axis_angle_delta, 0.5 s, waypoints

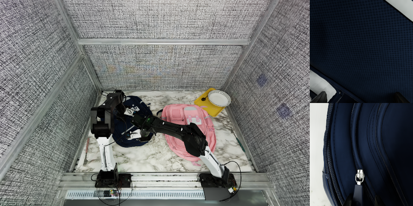R 251 155 52, 7 28 -96, 96 22 14, 26. L 424 281 44, 3 -19 -98, -97 23 -7, 76. Camera -127 65 886, 64 0 -77, 0 -100 0

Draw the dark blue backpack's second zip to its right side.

right position: -0.3 0.1 -1.0; rotation: -0.55 0.62 -0.55 1.2; gripper: 2.6
left position: -1.3 -0.9 -2.6; rotation: -0.45 0.85 -0.29 5.5; gripper: 7.6
